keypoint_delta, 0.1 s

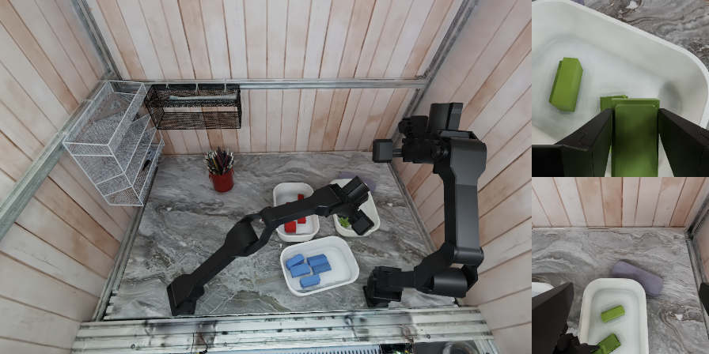R 372 498 514, -3 67 74, 100 0 3, 86. L 315 762 471, 58 75 33, 49 0 -87, 26. Camera 875, 0 77 64, 100 0 0

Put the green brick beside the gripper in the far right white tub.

R500500500 L505542501488497523513498479
